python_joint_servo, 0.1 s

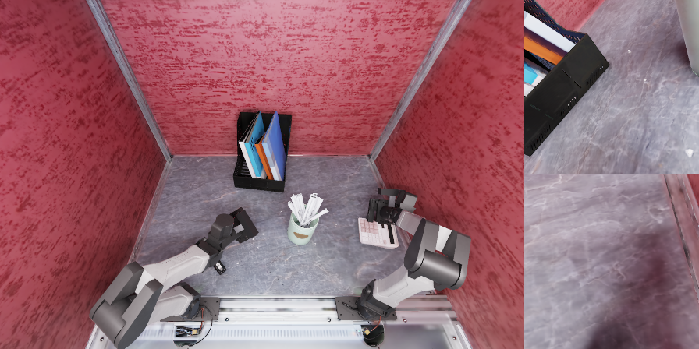R joints -28 95 47 -5 -14 -17, 339 -451 30, 64 -7 -76, -11 -99 0, 66. L joints -33 71 22 23 4 34, 295 129 88, 71 -55 -43, -70 -54 -47, 66. Camera -103 61 880, 63 -1 -77, 0 -100 1
right.servo_j([-0.481, 1.656, 0.828, -0.080, -0.240, -0.295])
right.gripper.move(0.066)
left.servo_j([-0.573, 1.233, 0.379, 0.405, 0.077, 0.589])
left.gripper.move(0.066)

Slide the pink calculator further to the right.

right.servo_j([-0.523, 1.476, 0.618, -0.069, -0.078, -0.092])
right.gripper.move(0.068)
left.servo_j([-0.577, 1.405, 0.395, 0.670, 0.267, 0.906])
left.gripper.move(0.067)
